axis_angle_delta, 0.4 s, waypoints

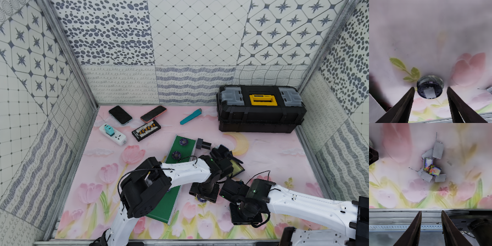R 100 -151 67, -1 0 -100, 0 -100 0, 34. L 204 -23 19, -1 1 -100, -34 -94 0, 58. Camera -111 59 887, 64 0 -77, 0 -100 0

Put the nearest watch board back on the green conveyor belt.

right position: 0.0 0.0 0.0; gripper: 3.4
left position: 0.0 0.0 0.0; rotation: -0.67 -0.34 0.67 0.1; gripper: 4.1
